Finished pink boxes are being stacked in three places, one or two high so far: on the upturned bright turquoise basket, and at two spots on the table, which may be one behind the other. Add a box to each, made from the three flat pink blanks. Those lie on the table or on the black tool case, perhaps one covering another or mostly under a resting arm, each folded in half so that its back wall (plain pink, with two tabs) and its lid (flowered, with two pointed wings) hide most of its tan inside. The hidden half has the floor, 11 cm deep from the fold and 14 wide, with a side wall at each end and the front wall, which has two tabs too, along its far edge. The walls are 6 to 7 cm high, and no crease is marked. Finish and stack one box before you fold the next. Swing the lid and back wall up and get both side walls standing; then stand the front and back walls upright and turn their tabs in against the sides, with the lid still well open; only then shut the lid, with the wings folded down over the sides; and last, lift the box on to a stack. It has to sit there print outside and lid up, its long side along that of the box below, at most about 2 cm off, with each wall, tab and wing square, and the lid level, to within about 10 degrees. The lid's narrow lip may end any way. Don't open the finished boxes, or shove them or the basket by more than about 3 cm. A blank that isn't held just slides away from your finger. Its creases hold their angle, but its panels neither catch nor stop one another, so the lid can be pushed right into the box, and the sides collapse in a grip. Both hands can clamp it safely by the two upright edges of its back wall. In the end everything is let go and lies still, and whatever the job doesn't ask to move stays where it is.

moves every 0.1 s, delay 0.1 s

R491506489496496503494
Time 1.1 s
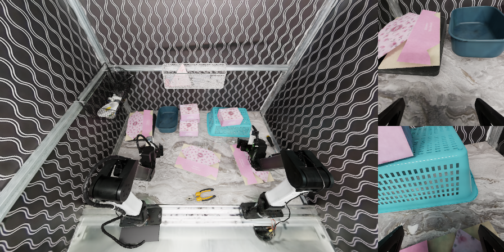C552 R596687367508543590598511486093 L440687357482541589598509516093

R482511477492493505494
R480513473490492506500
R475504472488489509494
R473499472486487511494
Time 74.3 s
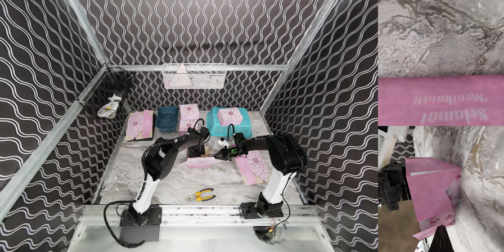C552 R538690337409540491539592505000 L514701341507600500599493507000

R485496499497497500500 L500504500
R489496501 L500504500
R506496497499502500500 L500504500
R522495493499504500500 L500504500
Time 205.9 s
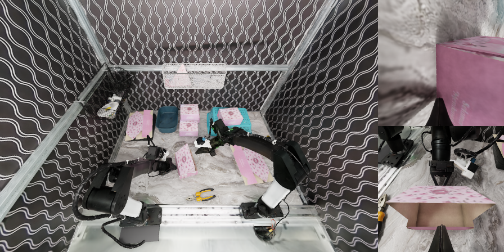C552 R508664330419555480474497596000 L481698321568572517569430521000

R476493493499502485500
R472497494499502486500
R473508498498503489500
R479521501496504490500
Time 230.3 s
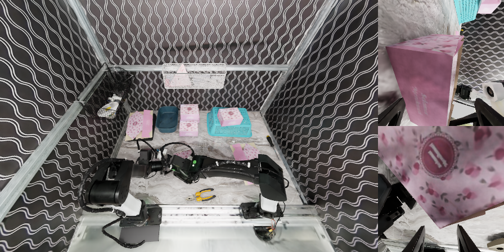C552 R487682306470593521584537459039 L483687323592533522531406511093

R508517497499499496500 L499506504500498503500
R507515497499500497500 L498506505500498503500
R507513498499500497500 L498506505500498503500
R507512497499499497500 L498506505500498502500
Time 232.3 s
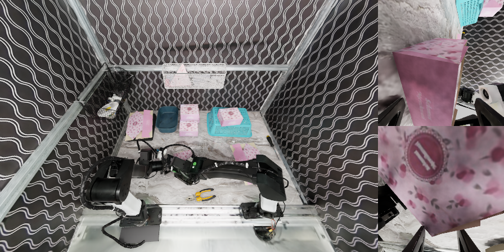C552 R488685306470593521584536459039 L483688324591535524533406511093

R507502501508500500500
R508502500511500501500
R508501498513500501500
R509501496513500501500
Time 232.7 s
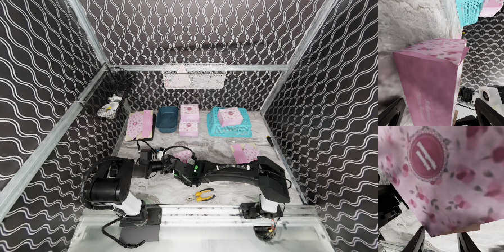C552 R487686306466590529582543463040 L483688324591535524533406511093

R509501494513500500500
R510502492510500500500
R511503492507500499500
R511505492504500499500
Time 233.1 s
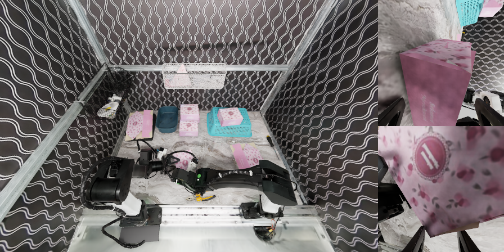C552 R488686305464584541581550469040 L483688324591535524533406511093

R510504493
R510504494500500497500
R510504494498500496500
R510504495498500495500
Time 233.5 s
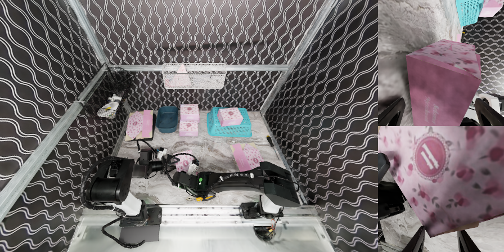C552 R488686304462581545579553471040 L483688324591535524533406511093

R509504495498499495500
R509504494498499495500
R509504495498499495500
R509504495498499496500
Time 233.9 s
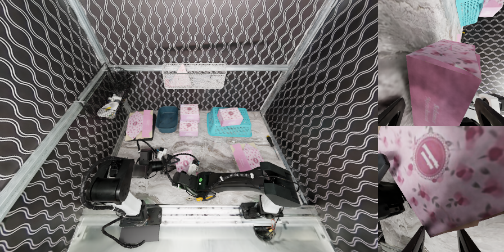C552 R489686304463581545579553471040 L483688324591535524533406511093

R508504495498499496500
R507504495498499496500
R507504495498499496500
R506504495498499496500
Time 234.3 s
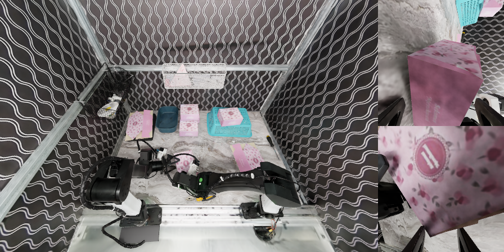C552 R489686304463581545580553470040 L483688324591535524533406511093

R505503496501499498500
R504502496504499499500
R505503495506499499500
R506504494506499500500
R506505495504499499500
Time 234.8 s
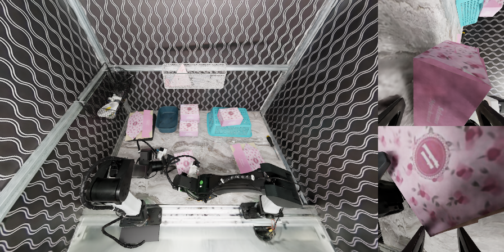C552 R490686303463579549580554473040 L483688324591535524533406511093

R506505495
R504505497
R504505498
R504505498 L504499503
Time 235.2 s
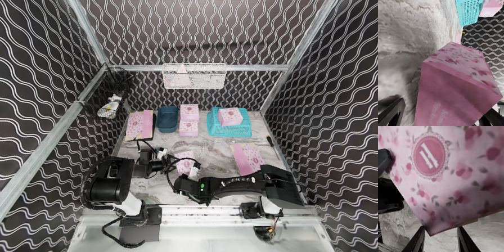C552 R490686302462577552579556475040 L483688324591535524533406511093

R504505498 L508499505
R504505498 L509498507
R504505498 L508498509
R504505498 L506498511502498501500
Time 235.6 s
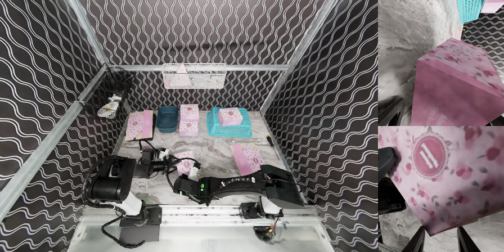C552 R490686302462577552579556475040 L486688323592534521532406512093

R504505498 L506499511502497502500
R504505498 L506500510502497502500
R504505498 L506500509503496502500
R504505498 L503500508503496502500
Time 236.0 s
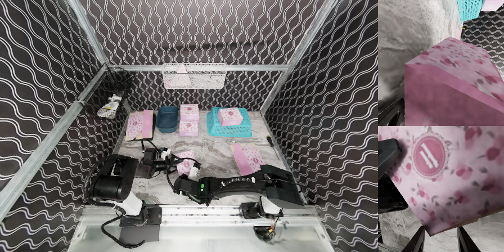C552 R490686302462577552579556475040 L489688323592534520532406512093

R504505498 L500501508502496502500
R504505498 L498500509502496502500
R504505498 L497500508502497502500
R504505498 L498500508503497502500
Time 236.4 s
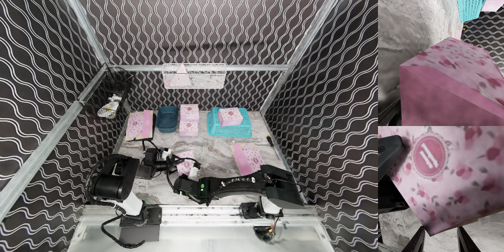C552 R490686302462577552579556475040 L490688323592534521532406512093

R504505498 L498500508503497502500
R504505498 L498500507502498501500
R504505498 L499500505
R504505498 L499499503
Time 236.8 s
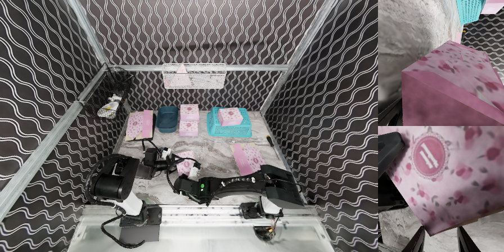C552 R490686302462577552579556475040 L489689324591535523533406512093

R504505498 L499498503
R504505498 L500498503
R504505498 L500498502
R504505498 L500498502
R504505498 L500498501
R504505498
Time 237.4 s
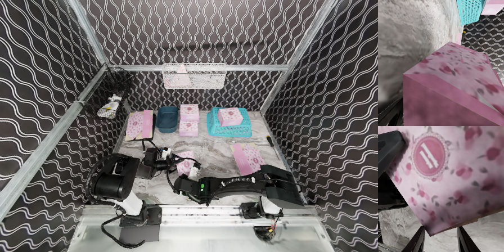C552 R490686302462577552579556475040 L489689325591535523533406512093

R504505498
R504505498
R505505497494499497500
R507506496490499495500
R506504498486499494500
R504501498482499493500
R503498501481499493500
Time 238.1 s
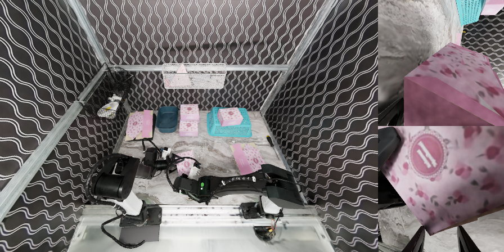C552 R491686302464582545581552471040 L489689325591535523533406511093

R502496502482499493500
R500493503483499495500
R499489503484499496500
R498484505486498497500
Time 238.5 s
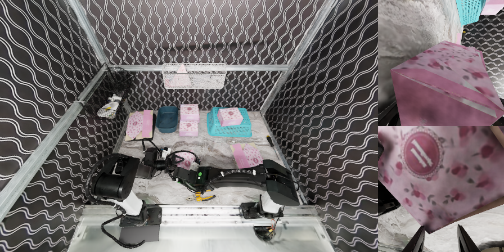C552 R492685303470590532584541463040 L489689325591535523533406511093

R496478507488498498500
R493465507493498501500
R490453507497498504500
R496447511502502509500
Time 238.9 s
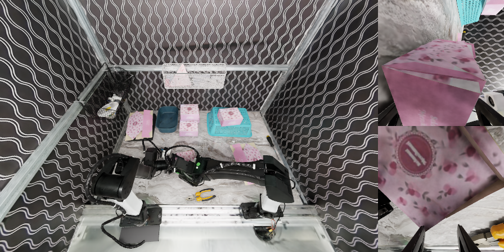C552 R496682304478595521586529458040 L489689325591535523533406512093

R505446516506506512500
R512444519509509515500
R517442522512512517500 L500498500
R521445523513514517500 L500497499
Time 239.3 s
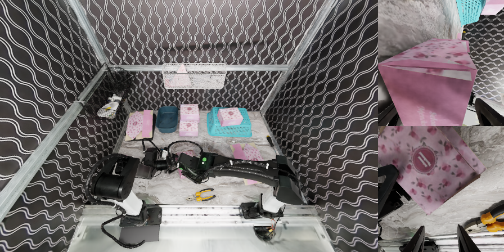C552 R502671305476594524583533455040 L489688325591535523533406512093

R523450523514515516500 L501496499
R524457529514516516500 L501495499
R525463535515517517500 L501495499
R521468537514516517500 L500495500
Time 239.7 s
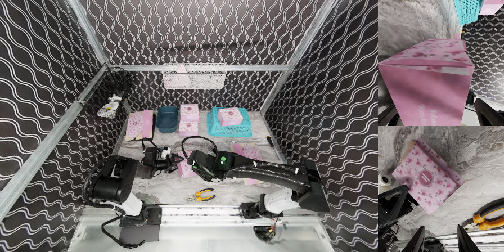C552 R512664308474590534576541449040 L489687325591535524533406511093

R520470537515516518495 L501495501499499500490
R519468537516515520495 L501496501499499500490
R522468537517515520500 L501496502499499500494
R522466539517515520500 L501497502499500500493
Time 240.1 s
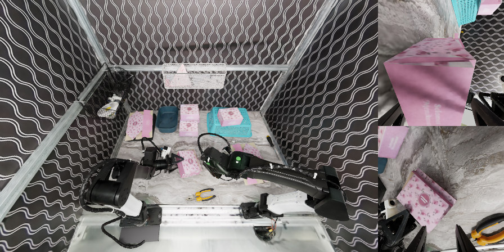C552 R525663315475586544565549442036 L489685325591535524533406510084

R521465540518515520500 L501498502499500501493
R521466539518514519500 L501498502
R516467544518514519500 L501498501
R511466550519513518500
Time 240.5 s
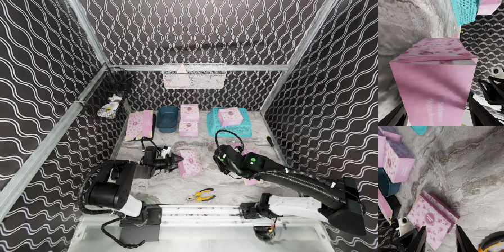C552 R538662323476579557549560437036 L490684325591535524533406511077

R506465555520512518500
R506465555521512517500 L501501502
R508464555521511517500 L501501502
R507464553521510517500 L501501502
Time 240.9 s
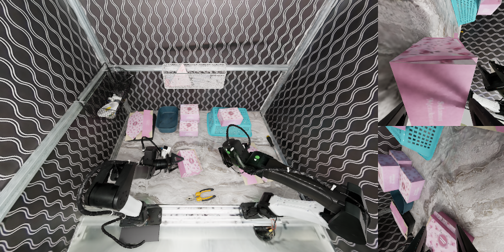C552 R545663334479573566537568436036 L490684325591535523533406511077

R502464543519507515500 L500501502
R499467536518505513495 L499501502
R499470532517504512495 L499502502
R501473531516504512500 L499502501
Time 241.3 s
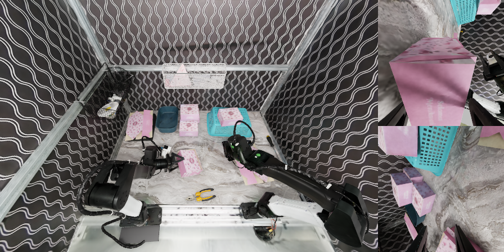C552 R550662343482566573526575439032 L490684325591535523533406511077

R502473529516503511500 L499502500
R498470527516502511500
R496468525515501510500
R495467524515501509500
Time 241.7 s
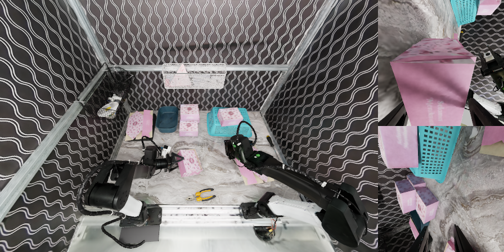C552 R554664347484563576520578440031 L490684325591535524534406511077

R496469522514501509500
R497470521514501508500
R499471521514502508500
R497470520514501508500
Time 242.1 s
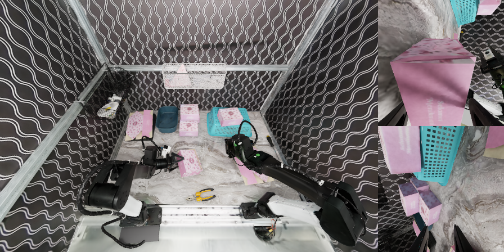C552 R555665350485561578517579442031 L490684325590535524534406510077

R495469518513500507500
R493467516513499507500
R493467515512499507500
R493467515512499506500
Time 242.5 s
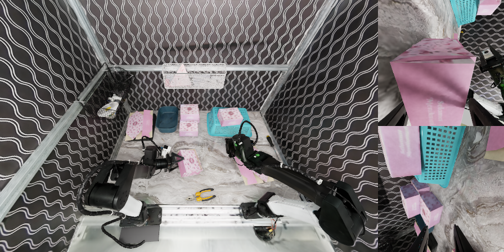C552 R556665350485560579516580442031 L490684325590535524534406510077

R493468515512499506500
R493469514512499506500
R493471512511500506500
R495475510509500505500
